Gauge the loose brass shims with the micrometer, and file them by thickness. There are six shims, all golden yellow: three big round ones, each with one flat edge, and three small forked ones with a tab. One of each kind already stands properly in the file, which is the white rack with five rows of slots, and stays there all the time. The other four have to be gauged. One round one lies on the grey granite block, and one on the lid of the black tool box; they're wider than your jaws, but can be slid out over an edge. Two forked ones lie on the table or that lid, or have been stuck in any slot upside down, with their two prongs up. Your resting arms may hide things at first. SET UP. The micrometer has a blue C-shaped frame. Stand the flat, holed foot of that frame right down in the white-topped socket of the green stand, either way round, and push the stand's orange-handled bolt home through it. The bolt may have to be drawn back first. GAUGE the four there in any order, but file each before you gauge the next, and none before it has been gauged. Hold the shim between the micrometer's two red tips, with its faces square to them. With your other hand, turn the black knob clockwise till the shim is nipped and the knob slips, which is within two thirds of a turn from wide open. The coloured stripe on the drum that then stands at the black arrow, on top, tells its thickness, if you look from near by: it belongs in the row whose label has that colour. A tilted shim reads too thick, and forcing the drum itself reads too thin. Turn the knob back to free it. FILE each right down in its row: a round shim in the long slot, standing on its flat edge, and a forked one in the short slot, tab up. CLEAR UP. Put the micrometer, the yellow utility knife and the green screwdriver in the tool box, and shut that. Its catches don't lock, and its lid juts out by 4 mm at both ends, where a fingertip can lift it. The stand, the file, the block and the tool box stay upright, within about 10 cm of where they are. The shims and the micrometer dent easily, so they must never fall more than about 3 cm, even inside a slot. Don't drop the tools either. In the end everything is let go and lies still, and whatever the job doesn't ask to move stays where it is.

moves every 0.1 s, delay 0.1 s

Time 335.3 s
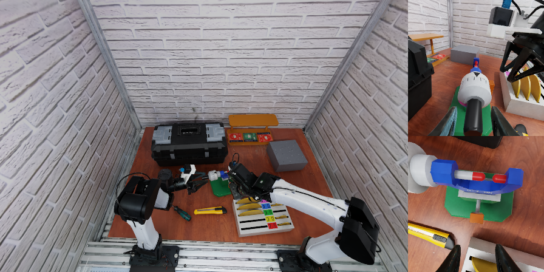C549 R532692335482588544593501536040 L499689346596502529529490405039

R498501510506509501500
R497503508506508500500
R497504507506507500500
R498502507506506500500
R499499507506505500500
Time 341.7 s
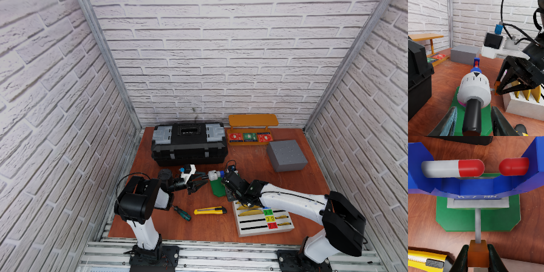C549 R530702337487585550597500526020 L499689346596502529529490405039

R504499491500499499515
R504497495501500500508
R504496497501500500507
R504496498
R504496499
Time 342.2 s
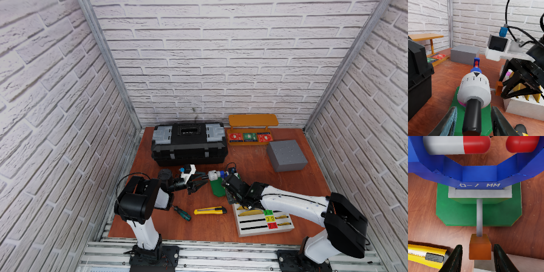C549 R531703335487586549596499527036 L499689346596502529529490405039

R504496499
R503496499
R502498499
hold
hold
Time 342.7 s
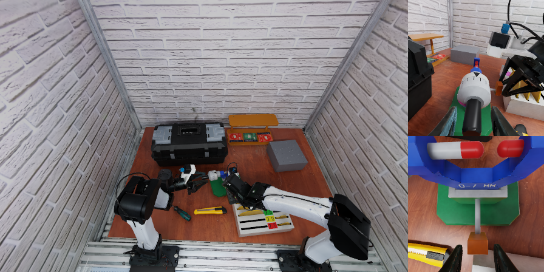C549 R531702334486585550596499527036 L499689346596502529529490405039

hold
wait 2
R500487499 L487498497
R501473497 L474496493
R498465501500500506505 L465496492505500502500
R494461507500500513505 L464496490511500504500
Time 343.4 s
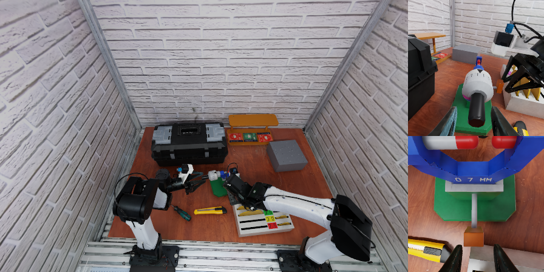C549 R532698333487586550596498527038 L493689346595503532532489406039

R493468510499500519510 L468498491517500506510
R491475512496499523508 L470502493521500508510
R489477514496498527511 L469503497523498509511
R489479515497497529507 L467501500524496510506
R490478517498498530511 L465500502525495511509
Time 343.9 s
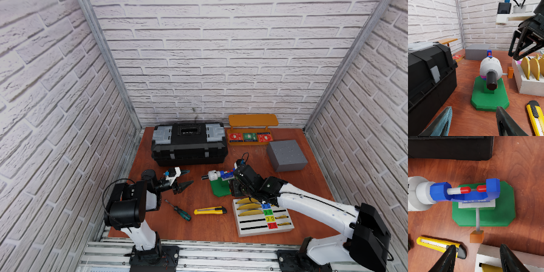C549 R534688338469581549595522523054 L478690348592503539539514409054

R490475519499498531508 L464499504525494511506
R489472524500498531511 L464498505525494512509
R489472526501499532507 L464497507525494513506
R489473530502499532511 L463497509524494513509
R490475531503500533508 L462498509524494514506
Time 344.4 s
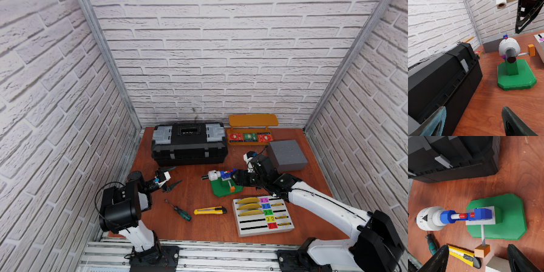C549 R536683347448569550584551517071 L462690352585503552546545423068

R491476535503500533511 L462500509522494514509
R491479538503500533507 L462502509521493514506
R491484540502499532510 L462503509519493514509
R491486539501499532507 L462503510519492515506
R492485538502499532500 L462500511519491517509
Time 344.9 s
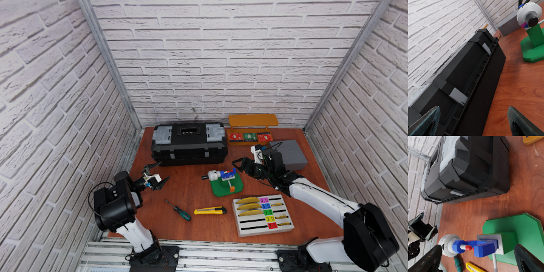C549 R538681359434551555566574511086 L447690357578503563545568442080

R493483538503499532500 L463500512518491517506
R495483538503499532500 L464501513516490517500
R497483538503499532500 L463503515515488517500
R498484538503500531500 L462503516515487518500
R498482538504500531500 L462502518514486519500
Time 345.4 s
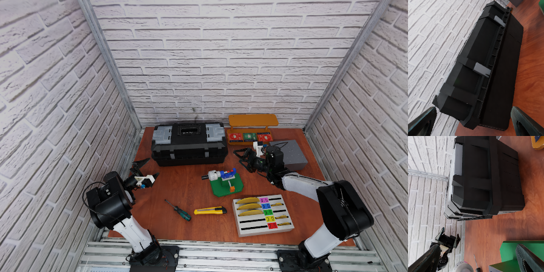C549 R540685375424528558536593501088 L431690363567503574534588466087

R496483539504500530500 L462500520514485520500
R494483541505500530500 L463499522514484521500
R492487535506499524500 L466500526513484520500
R491493528505499519500 L469500530512483519500
R492494517506498512500 L477497532512484517500
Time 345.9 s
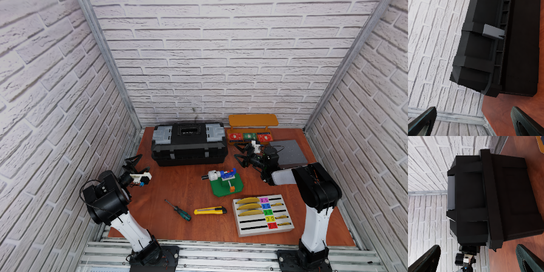C549 R538690389422510562507600494088 L418690371552504585516598486087

R494493511506497508500 L485496531511486514500
R496493508506497505500 L492496527509489512500
R497493506506497503500 L497496522507492509500
R498494504506497502500 L499497517505494506500
R498495503505497502500 L502498515504496504500
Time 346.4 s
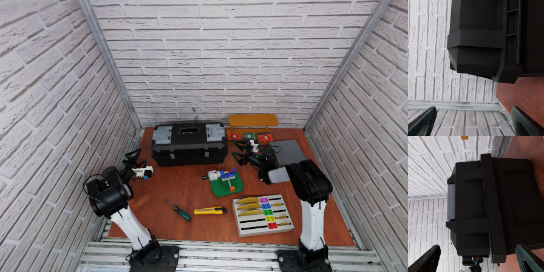C549 R537690391422505562502600495088 L416689380542502591504600497087

R498495503505497501500 L503500513503497503500
R499496503505497501500 L502501510502498503500
R499496503505497501500 L503501508
R499497501505498501500 L505501507501500501500
R498498500503498501500 L506502507
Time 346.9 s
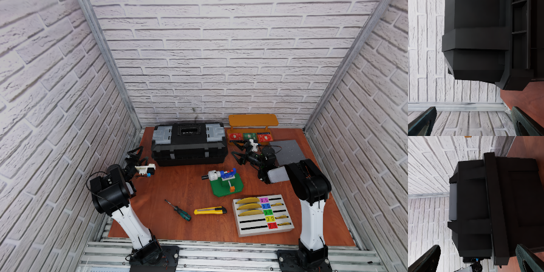C549 R537690392420502561501600497088 L418690383541501591501600498087

R499497500 L504502506
R500497500 L502501504
L500500503
L500500503
L500500502
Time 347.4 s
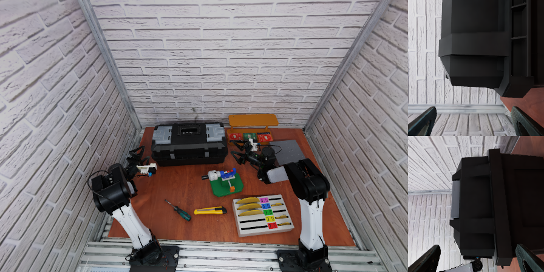C549 R536689392419501559500600499088 L419690384541501591501600499087

L500500502
L500501502
hold
hold
hold
hold
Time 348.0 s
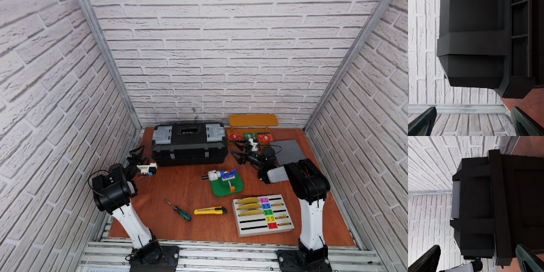C549 R536689392420501559500600499088 L419690385541501591501600499087

R493500500 L506499500
R486500499 L511498501
R480499499 L515497501
R476498499 L516497499
R476499499 L514496497
R479501500 L513494496
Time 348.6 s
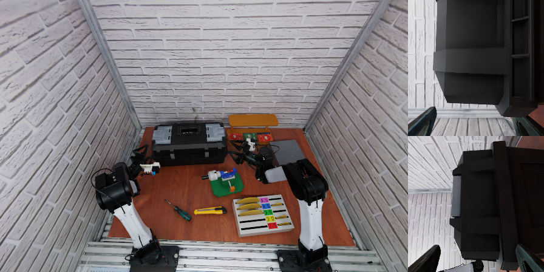C549 R532687391419500559500600500088 L423691386542501591501600498087

R485503502 L509491497
R489504502 L507489497
R489498501 L508483497
R489493500 L508478496
R490487500 L508474496502503501500
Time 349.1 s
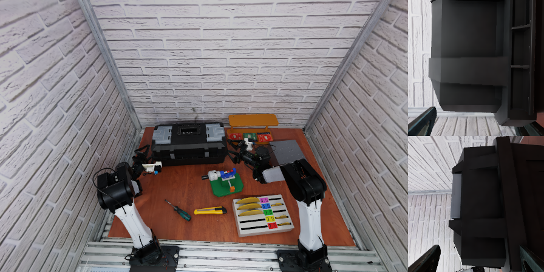C549 R529687392421500561500600500088 L424691387538502592501600498087

R490481499 L507474497501503501500
R490475498 L507477497500503500500
R490468497 L507476498499503500500
R490463497503498501500 L507470499501503501500
R490461497504498501500 L507465500503504501500
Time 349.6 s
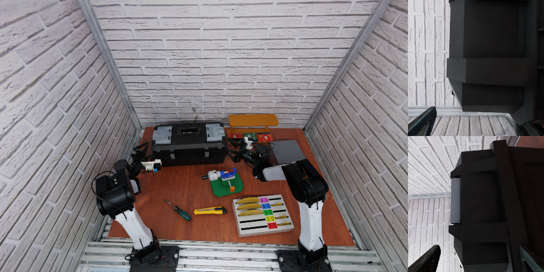C549 R529686393421504562502600496088 L424686387538504593502600495088

R490462497504498501500 L507461501505504502500
R490464497503498501500 L507460501505504502500
R489469497503498501500 L508465500505503502500
R487472498503498501500 L509468499505503502500
R484474497503498501500 L511471499505503502500
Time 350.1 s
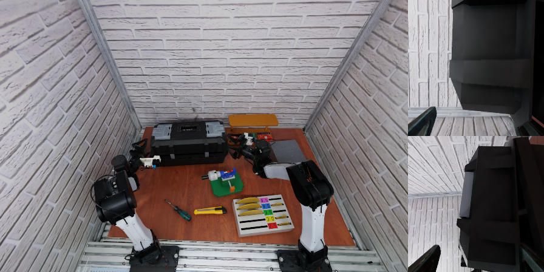C549 R527678394421503561501600497088 L425680388538504592502600494088

R483475497503499500500 L511472500505503502500
R483475497503499501500 L510471500505503502500
R484474498504500501500 L509470501505502502500
R489475499504500501500 L507472500506502502500
R493477499504500501500 L506473499506502503500
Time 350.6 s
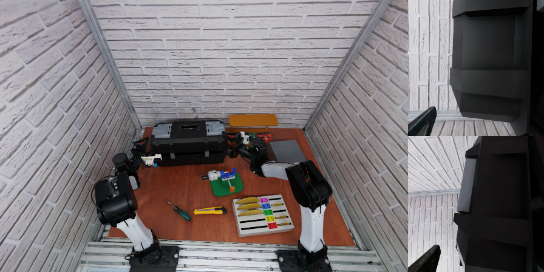C549 R522676394420504559502600496088 L427678389540505592503600493088

R496479499504501501500 L504475498506501503500
R496479498504501501500 L504475498506501503500
R496479498504501501500 L504475498506501503500
R496479498504500501500 L504476498506502503500
R497481498504500501500 L503477498506502503500
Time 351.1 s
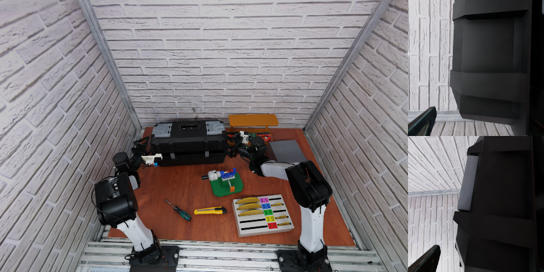C549 R522674394420503560501600496088 L428676388540505592503600494088

R498487499503500501500 L502482499505501502500
R499496500 L502491499503501501500
R500502500 L501497499
R500504500
R500504500
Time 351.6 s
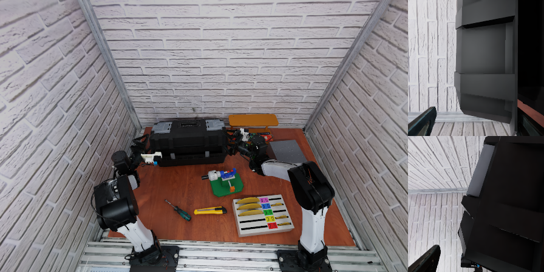C549 R521670394420501560500600499088 L428672388540502592501600498088

R500504500
R500504500
R500504500
R500504500
R500504500 L499502500
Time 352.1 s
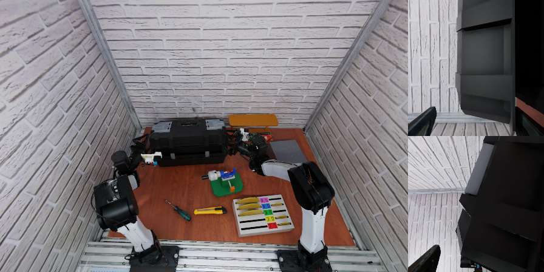C549 R521670394420501560500600500088 L428671388541501591500600499088

R500504500 L499503500
R500504500 L499503500
R500504500 L499503500
R500504500 L499503500
R500504500 L499503500
R500504500 L499503500
R500504500 L499503500
R500505500 L499503500
R501495503499505499500 L500503490
R502486505499510499500 L501503480
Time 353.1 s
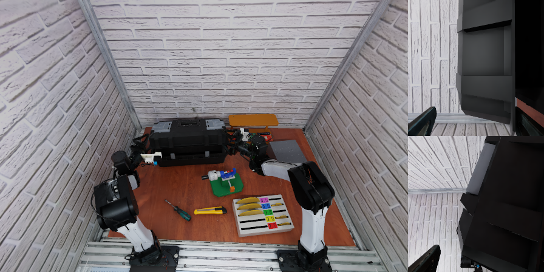C549 R521669394420500561500600500088 L429671388541501591500600499088

R502477506499514499500 L502503471
R503466507500516500500 L502503467
R503453511502516501500 L501505467
R503446516504515501500 L502506467
R502439520507515502500 L504508467
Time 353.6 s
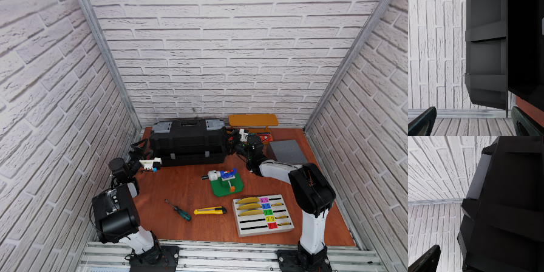C549 R520669397431507572504600494088 L429669377540499592499600501088

R501431520510514503500 L504510467497502499500
R500434519514514504483 L504510477497502498500
R501442520516513504483 L503510487497502498500
R502452522517513504474 L502512495496501498500
R502460522517512504482 L501513496496501497500
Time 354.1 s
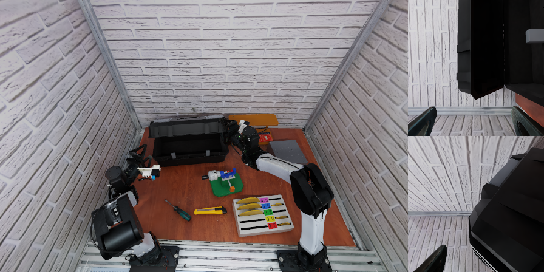C549 R518655404442499582503600503065 L430668369541498591498600503088

R502466516515510504490 L501513496495500497500
R503466513516507505484 L501513496495500497500
R503467512516505505484 L500512498496500498500
R503465512517503505491 L499508499497500498500
R503464508515502505500 L499505499
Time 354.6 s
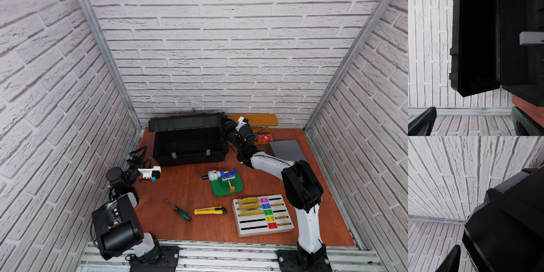C549 R517654410449490585503599514040 L431670369541499591500600501088

R504466507514502504484 L500505500
R504468507514502504484 L500504500
R504466508515502505491 L500503500
R504466508515502505500
R505468506513502504500
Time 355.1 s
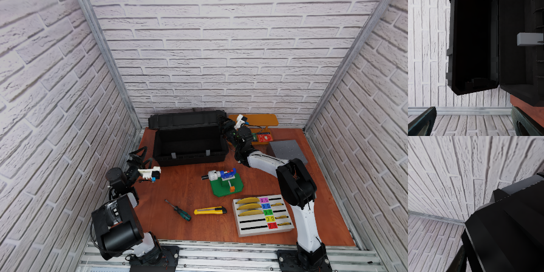C549 R516653412450482585502598522024 L430671368541500591501600500088

R505471504510501503500
R507473502508501503500
R506473501508501503500
R507474501507501503500
R506474501507501503500
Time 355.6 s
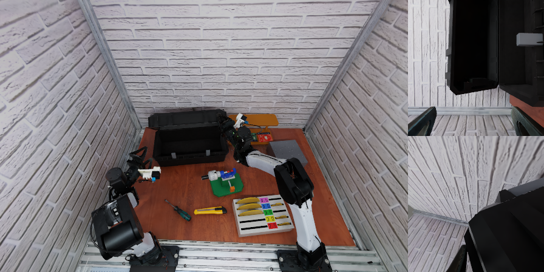C549 R516652413450479584502597525024 L430671368541500591501600499088

R506475501507501503500
R505478500506501503500
R504484499505500502500
R502490498503500502500
R500493498
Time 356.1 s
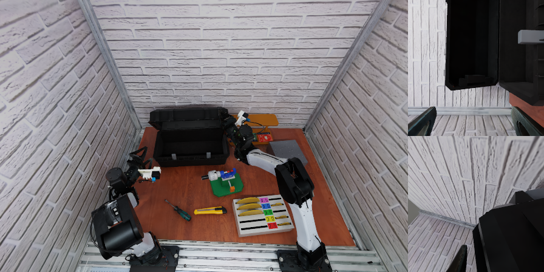C549 R518647414452473583501595531024 L430671368541501591501600499088

R499495498
R499496498
R499497498
R499498498
R499498498
R499498499
R500498499
R500498499
R500498499
R500498499
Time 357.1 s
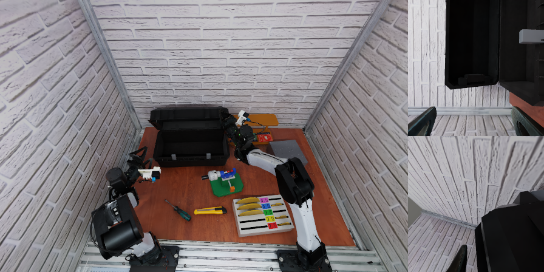C549 R518646414452472583500595532024 L430671368541500591501600499088

hold
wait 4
R501502502501500500488
R500505504502500500488
R500506507502500500489
R498507510502499500495
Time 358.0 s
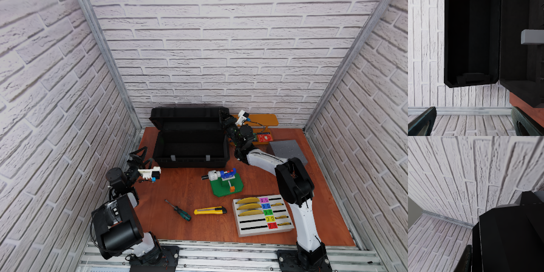C549 R518645414452471583499595532010 L430671368541500591501600499088

R497507515
R497509518
R497510514
R497510513
R497510513
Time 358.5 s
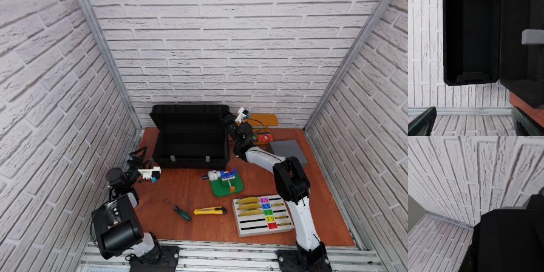C549 R518644418453469582498594535007 L430671368541500591501600499088

R497509514
R498511513
R499512513
R500512514
R500512513
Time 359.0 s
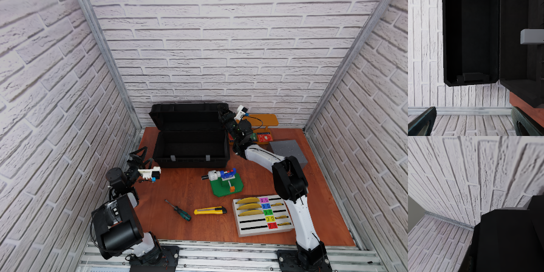C549 R517643421452469582498594535007 L430671368541500591501600499088

R500512511
R500512508
R500512507
R500512507
R500513507
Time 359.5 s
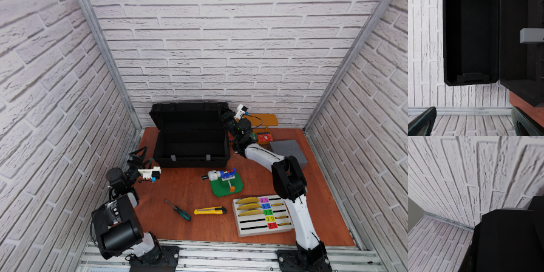C549 R517642422452469582498594534007 L430671368541500591501600499088

R500512505
R499511503
R497507501
R496505499
R497504499
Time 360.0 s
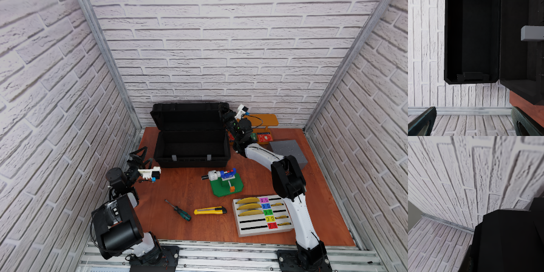C549 R518644424453469583499594534007 L430671368541500591501600499088

R497504500
R498504500
R498504500
R498504500
R499504500
R499504500
R499504500
R499504500
R499504500
R499504500
R499504500
R499504500
R499504501
R499504501
R500503501
R500503501
R500503501
R500503501 L512507496497493500500
R500503501 L523514491494486500500
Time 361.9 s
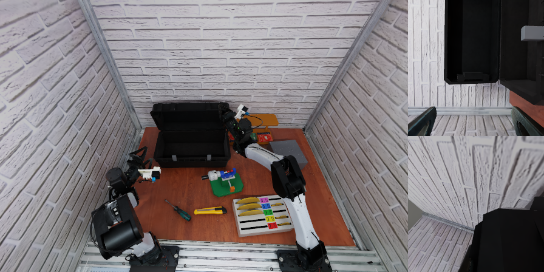C549 R518644424452469582499594534007 L431672368540501591501600498088

R500503501 L527519487492479501493
R500503501 L522516488493476503493
R500503501 L515516489493475503492
R500503501 L515517487493476503500
R500503501 L514514487494479503500
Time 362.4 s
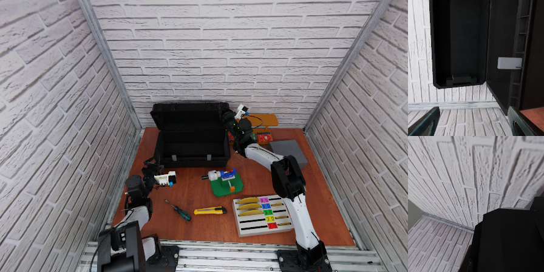C549 R518644424452469582499594534007 L445678362526509596502599490079

R500503501 L516507485497480503500
R500503501 L517503485499481501500
R500503501 L518500484501483500500
R500503501 L518498483503484498492
R500503501 L518496483504484497492
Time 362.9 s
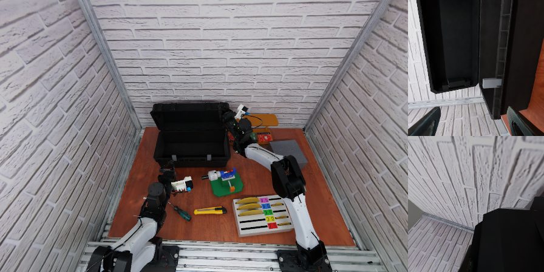C549 R518644424452469582499594534007 L461682355515513598500599486076

R500503501 L520493482506485495500
R500503501 L520491483507486494500
R500503501 L520492483507488494500
R500503501 L521493483506489493500
R500502500 L522492483506491493500
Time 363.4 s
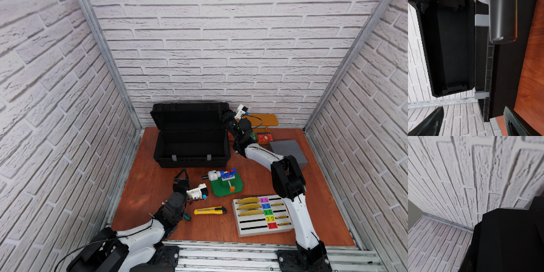C549 R518645424452469582499594534007 L477686346511513599499599487070

L525492484506492494500
R500502500 L527491486507494493500
R500502500 L531487490508495493500
R500502500 L534484492508496492500
R500502500 L533481494508496491500
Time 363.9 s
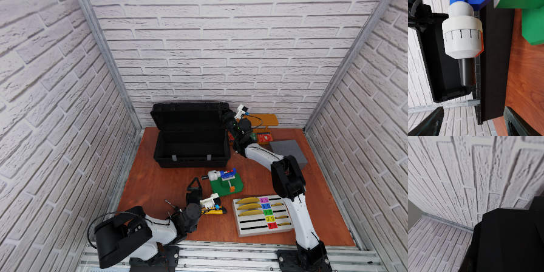C549 R518645424452469582499594534007 L491691339511513599495599488070

R500502500 L532481497508496492500
R500502500 L528482499507495492500
L525484500507495494500
R500502500 L515484500506496494500
R500502500 L512487501505496496500
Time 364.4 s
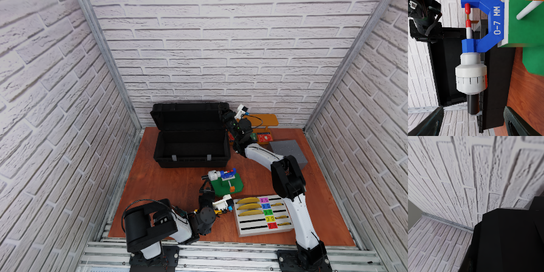C549 R518645424452469582499594534007 L503690338510507599499600493070

R500502500 L511488502504497496500
R500502500 L515490502503498497500
R500502500 L515491501503499497500
L513492500503499498500
R500502500 L512493500502499498500
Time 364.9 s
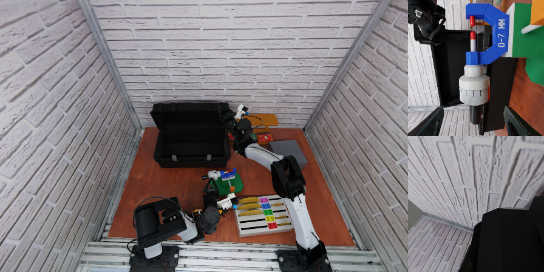C549 R518645424452469582499594534007 L506689339509505599500600495070

L512493500502499498500
R500502500 L512492500502499498500
R500502500 L510494500
R499502501 L507494499
R499502501 L505493499
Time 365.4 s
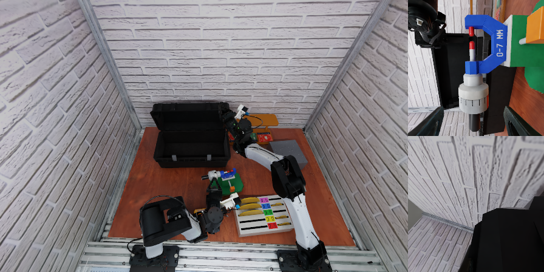C549 R518645424452469582499594534007 L509690339509505599500600495070

L504493499
R500502501 L504493499
L504492499
L504493499
L502496499
R499502501 L500498499
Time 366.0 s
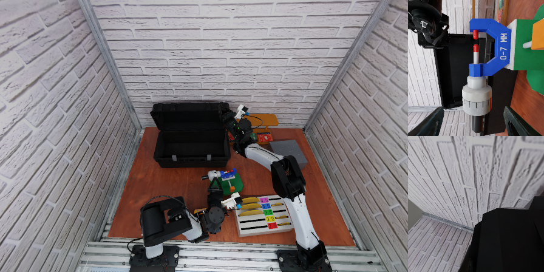C549 R518645424452469582499594534007 L510688339509503600501600497070

hold
hold
hold
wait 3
L500501507
L500502513
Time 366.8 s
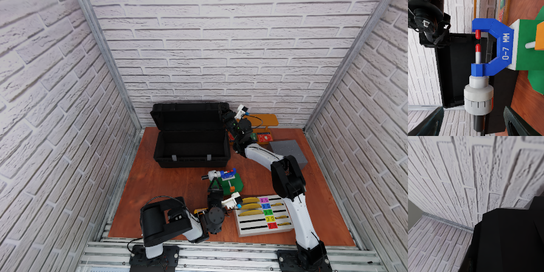C549 R518645424452469582499594534007 L510688339508503600501600497070

L501503518
L501502522
L502501521
L503501518
L504501515500503499500
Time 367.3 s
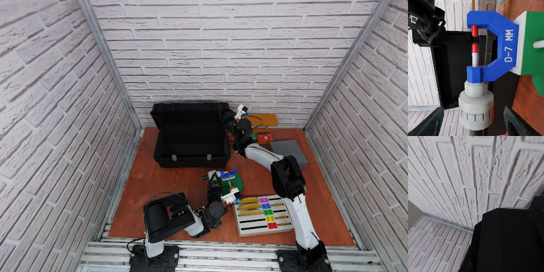C549 R518645424452470582499594534007 L509689345506503600501600497070

L504500511500503499500
L503500510
L503500510
L503501512
L502501513
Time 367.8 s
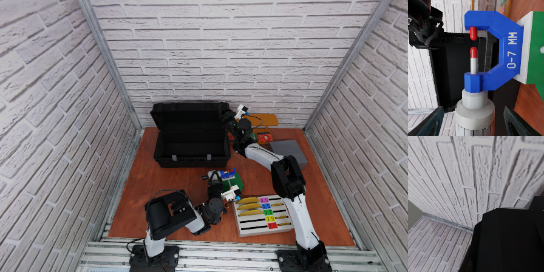C549 R518645424452470582499594534007 L510689349508503600501600496070

L502500511
L502500507
L502500504
L501500504
L501500504
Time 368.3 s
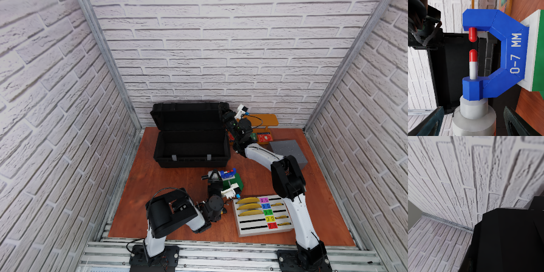C549 R518645424452470582499594534007 L510690350508504600501600496070

L501500504
L501500503
hold
hold
L500499501500500499460
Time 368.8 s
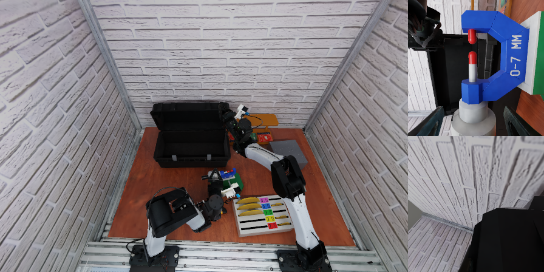C549 R518645424452470582499594534007 L511690351509504600501600496070

L499499500500500499460
L499499500500500499460
L499499500500500499460
L499499500500500499460
L499499500500500499460
